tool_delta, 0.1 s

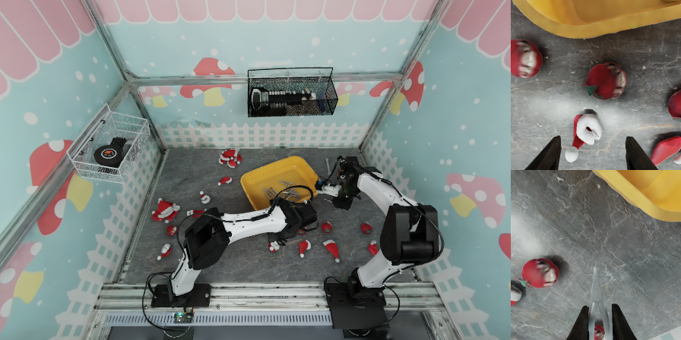R 340 782 444, -1 99 13, 48 -11 87, 18. L 81 801 324, -9 97 25, 97 3 23, 54. Camera 884, 0 78 63, 100 0 0

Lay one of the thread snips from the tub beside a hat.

R462492503496498524495 L551515484497506490495
